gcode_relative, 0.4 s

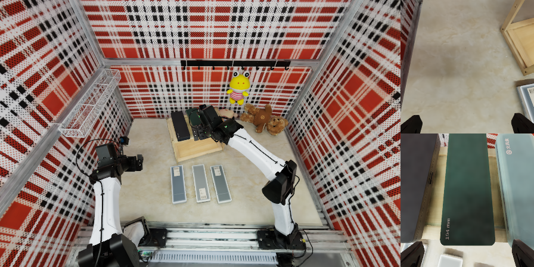R 425 42 274, 67 25 -70, 36 -93 1, 86. L 288 379 210, 69 0 -72, 1 -100 1, 86. Camera -106 52 882, 64 1 -77, 2 -100 0

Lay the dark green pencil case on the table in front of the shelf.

T1 G91 G1 X14.9 Y6.8 Z-6.3 A0.2 B-0.2 C-0.1 S85.8
T2 G91 G1 X0.0 Y0.0 Z0.0 A0.0 B0.0 C0.0 S85.8
